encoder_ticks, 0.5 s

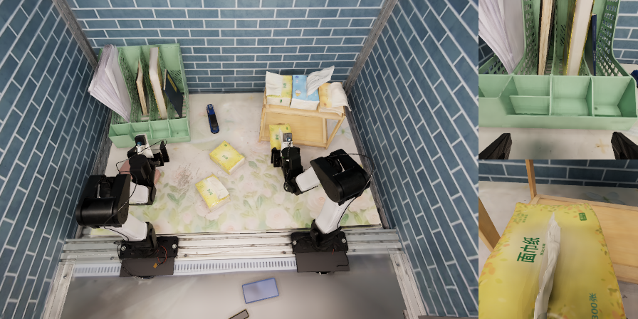R joints 23 100 23 51 20 7, 381 -212 57, 91 0 -41, 2 -100 4, 67. L joints 0 87 13 62 -6 -2, 368 324 118, 97 10 -21, 11 -99 2, 93. Camera -197 8 966, 50 -3 -86, -4 -100 2
2305,3182,2308,2633,2276,2125,67,2047,3040,2198,2756,1984,2027,93

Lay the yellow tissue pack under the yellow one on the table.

2395,3091,2198,2644,2303,2161,60,2047,3040,2198,2756,1984,2027,93
